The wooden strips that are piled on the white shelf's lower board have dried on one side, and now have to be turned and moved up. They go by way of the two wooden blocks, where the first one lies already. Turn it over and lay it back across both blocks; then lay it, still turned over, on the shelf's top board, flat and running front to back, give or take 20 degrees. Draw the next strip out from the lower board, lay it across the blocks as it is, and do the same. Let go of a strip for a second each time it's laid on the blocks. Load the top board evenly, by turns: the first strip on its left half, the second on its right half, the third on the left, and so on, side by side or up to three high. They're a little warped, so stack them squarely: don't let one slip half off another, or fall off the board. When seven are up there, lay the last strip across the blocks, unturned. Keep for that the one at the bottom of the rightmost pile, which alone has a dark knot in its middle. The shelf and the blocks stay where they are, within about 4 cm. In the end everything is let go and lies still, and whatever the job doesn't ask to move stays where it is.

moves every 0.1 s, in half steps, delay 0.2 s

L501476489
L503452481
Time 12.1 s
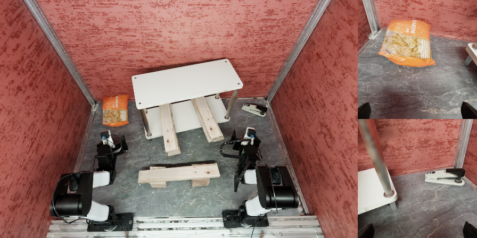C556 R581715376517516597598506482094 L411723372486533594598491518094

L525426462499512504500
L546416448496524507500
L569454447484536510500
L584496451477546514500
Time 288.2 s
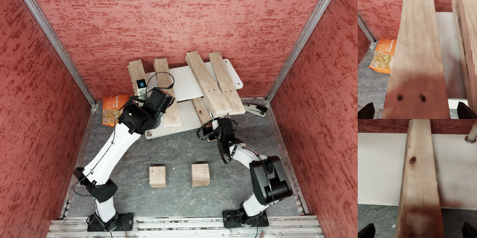C556 R540719390474556579595501530092 L463654375473555579595502531086

L498496499
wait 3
R493520520498502501500 L500488492502500501508
R486540541 L502478485504500501508
R487536543 L502476485
R483528546506502500500 L495464472509498504500
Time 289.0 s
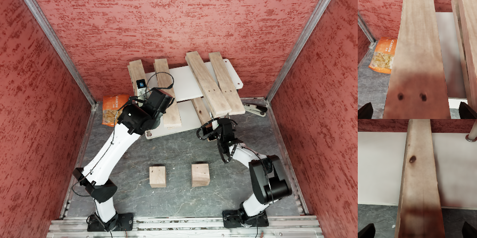C556 R540724391475559577595501530092 L464653374474555579595501531093

R482518550513502503500 L484458463510496506500
R483504546515502502500 L458466449508496506500
R485492531511500503500 L433476443505494505500
R489472521511500503500 L439488458503492505500
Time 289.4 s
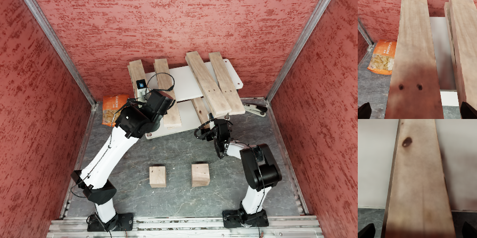C556 R539735395477561576596501529092 L465648369477553582596499527093

R489468520511500503500 L439490466503492503500
R490472517509498502500 L439502473499492504500
R490476515506498500500 L450514482496494507500
R490480511 L445508473497496505500
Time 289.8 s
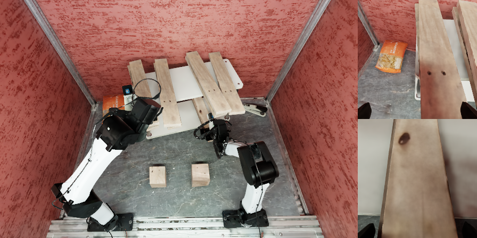C556 R539734396476559578596501528092 L455645360476552582596499528093

R493490504 L441506466
L454510475
L452506473
L451512472496500501500
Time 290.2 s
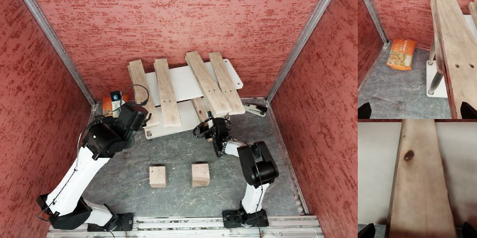C556 R537731398476557579596501529092 L446645354474552581595500530093

L464520481492500502500
R502498499500500500460 L461518477496504501500
R502500499500500500460 L458526474494506502500
R500478506509500502474 L453542471497510503500
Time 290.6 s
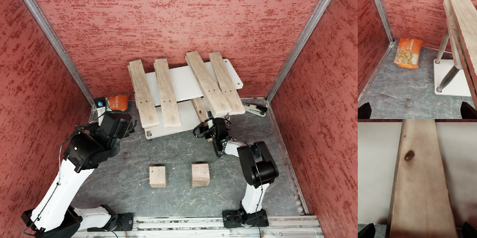C556 R537731398476557579596501529073 L437644348475552582595499530093

R497458511516500506479 L458540474500514500500
R493430520527500509479 L473544484504518499500
R491400527538500513479 L487542499506520498500
R488386532545500515490 L503536510504520501500
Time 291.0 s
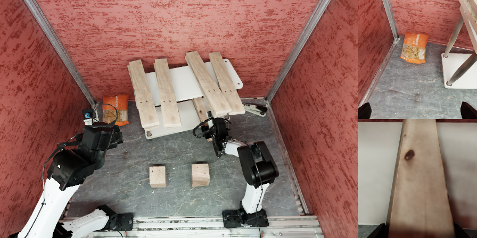C556 R537731398476557579596500529068 L426651339477553582596500528093

R487368530552500515490 L508538516506522500500
R486360526552500517490 L508540516510524499500
R492380500543494513490 L509550520510524499500
R495402474534490512490 L516542521512526497500
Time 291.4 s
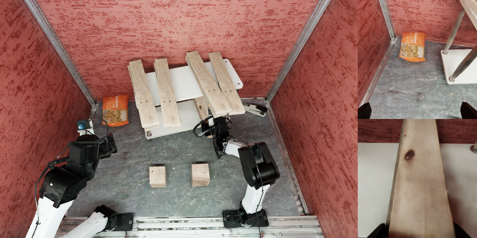C556 R536722401474545585596500529068 L423659336483550585598499520093

R500428446525476508490 L521534525514526496500
R502446431518462506490 L521532525514526496500
R500454421516450506490 L521532525514526498500
R503456417516446504490 L519528526516524498500
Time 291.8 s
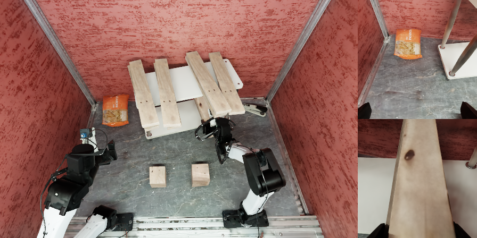C556 R536716396469539586594501534068 L422667336490549587599498512093

R492460438516456504490 L519512526514520498500
R484468430513450503490 L520512528514520498500
R485478419511446501490 L518514528516520498500
R490484430509456502490 L512514524512516497500
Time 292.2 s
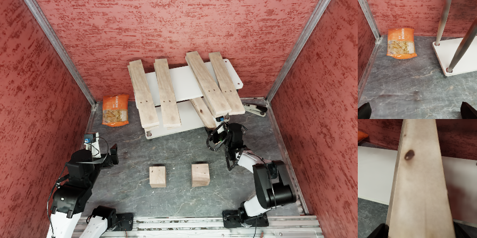C556 R538713385450537578585501553068 L423674337499545589600498503093

R486484423506452500490 L512516524512518497500
R477488413506446500490 L515512527516520498500
R481490422504454501490 L512512524514516498500
R479496412504452501490 L515514525514518498500
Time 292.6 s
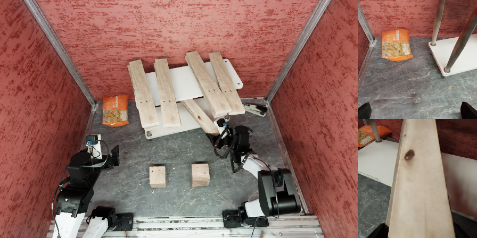C556 R538712375436537567573501569068 L423680338503543590600497497093

R473502406502448501490 L513512527516520498500
R476504415501454502490 L511510526514516498500
R472504408499452502490 L511512526514518498500
R466506402499450502490 L514508529516520498500
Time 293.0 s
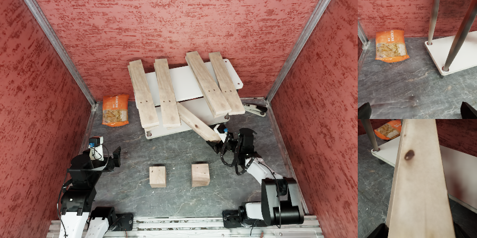C556 R536712365425538554558499581068 L423686340508541591600497492093

R470504409497456505490 L509508527514516498500
R464504404497454505490 L512510528514518498500
R460508397495450505490 L513510532516518500500
R461508401493454506490 L510514530514516498500
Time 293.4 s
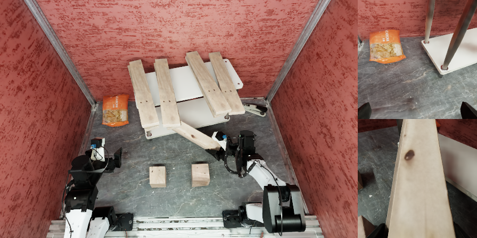C556 R534712355418540541544497590068 L424689342514538591599497486093

R453506394494450508490 L510516530512518499500
R452502391494450508490 L509512533514518498500
R454500398492452508490 L508508531515516500500
R456500396492452508490 L509512533515518500500
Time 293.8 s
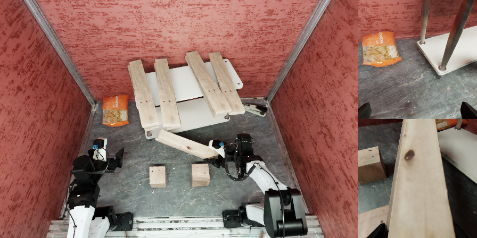C556 R528715343413544524525497597068 L424694345519536591598497481093

R459500399490454509490 L509508533515516500500
R461496407490458511490 L506508531515514500500
R471506429491468506490 L508508531515514500500
R481514451492478502490 L505504528515514500500
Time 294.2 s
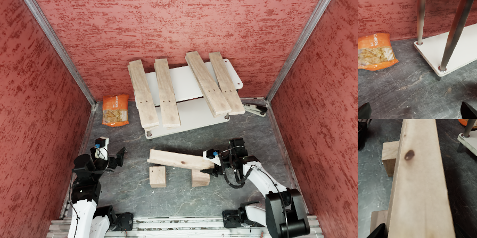C556 R522718331412547505505499600068 L425699349524534591597497475093

R489522466491484498490 L503502526514512498500
R493528473489488497490 L504498524512512499500
R496526476489492497490 L507496517512510499500
R497520480489494497490 L506494515511510501500
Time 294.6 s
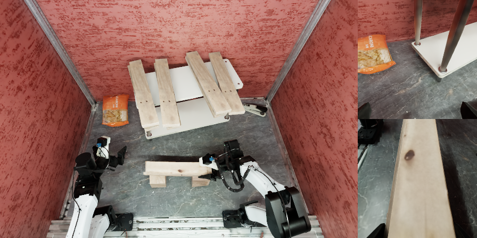C556 R520721327413550498497498600068 L424701352528532591596497471093

R497518482489496499490 L504498514508508500500
R498522484489496499490 L504500514508508500500
R498522484489496499490 L504502514508508500500
R498522484491496498490 L503504512506508500500
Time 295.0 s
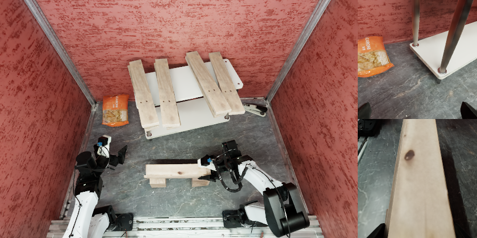C556 R520723327415553498496498600068 L425702353530531590595497469093

R498518484491496498490 L503502510506506500500
R497514482490496503490 L502500508506506498500
R497510482490496503490 L502500506506504498500
R497506482491496504490 L502500506504504499500
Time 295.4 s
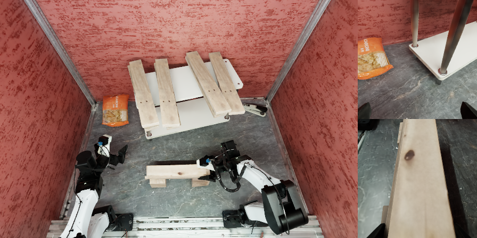C556 R520726327417556498496498600068 L425703354531530590595498468093

R497504480491496504490 L503500505
R497504480489496507490 L503500505
R495502481489496507490 L501500504
R497502480489496507525
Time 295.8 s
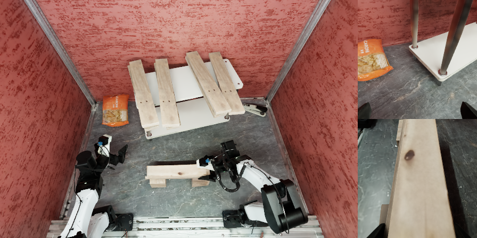C556 R520726328418557498496498600068 L425703355532529590594498467093

R495500481491496506525
R496498485493496506520
R499504490
R502506493
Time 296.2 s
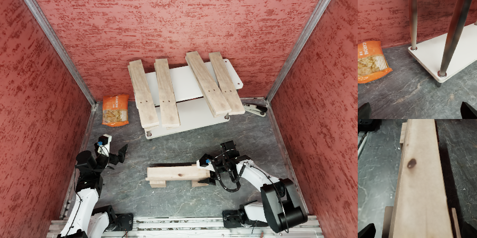C556 R519726326416554495494500600092 L425703355533527590594498466093

R503506495
R503506497
R504504499
R502504499
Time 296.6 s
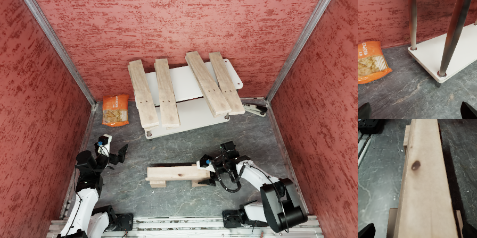C556 R519726325416553494494501600092 L425703355533528590594498466093

R502504499
R502504501
hold
hold
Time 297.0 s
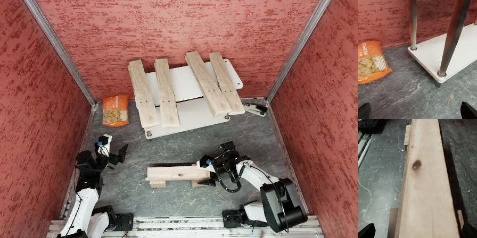C556 R519726325416554493494502600092 L425703355533528590594498466093

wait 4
R501484502
R501466502
R501434504
R498404509
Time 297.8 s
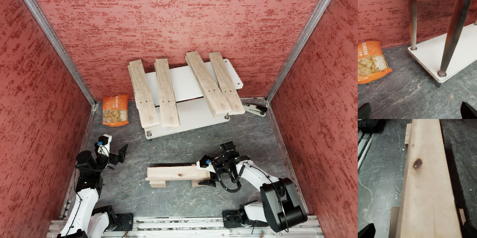C556 R520727324417555492494505600092 L425703355533528590594498466093

R500394506
R501400498
R504424493
R504440491
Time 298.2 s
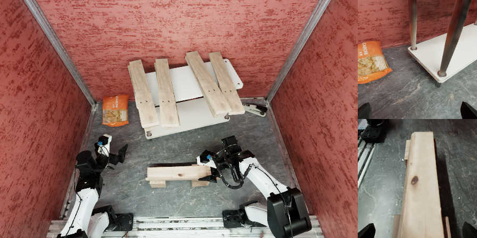C556 R519714326416554494494500600092 L425703355533528590594498466093

R504464493
R503476495
R502482499
R501482502
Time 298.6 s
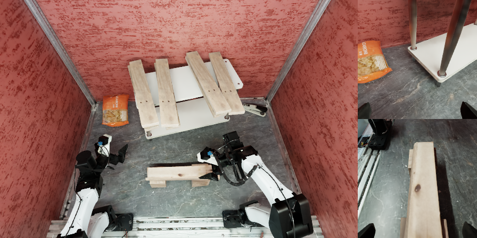C556 R519706325417555493493504600092 L425703355533528590594498466093

R502480506507502502500
R500480506507502502500
R500482506507502502500
R499490504
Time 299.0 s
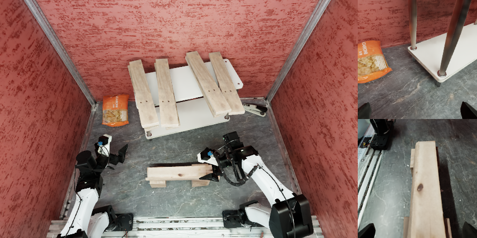C556 R520706325417555492493504600092 L425703355533528590594498466093

R501496504
hold
hold
hold
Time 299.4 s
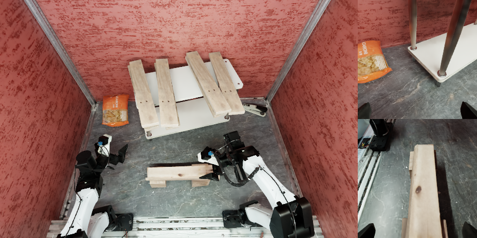C556 R519704325416554494493502600092 L425703355533528590594498466093

hold
hold
hold
hold
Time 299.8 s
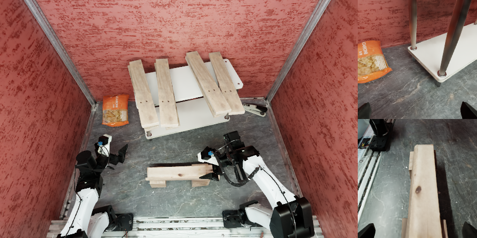C556 R519704325416554494494502600092 L425703355533528590594498466093

hold
hold
hold
hold
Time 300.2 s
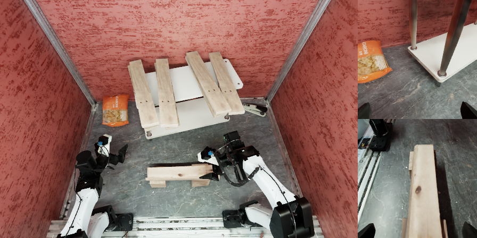C556 R519704325416554494494502600092 L425703355533528590594498466093

hold
hold
hold
hold
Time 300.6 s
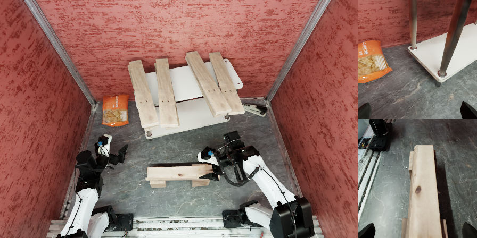C556 R519704325416554494494502600092 L425703355533528590594498466093

done
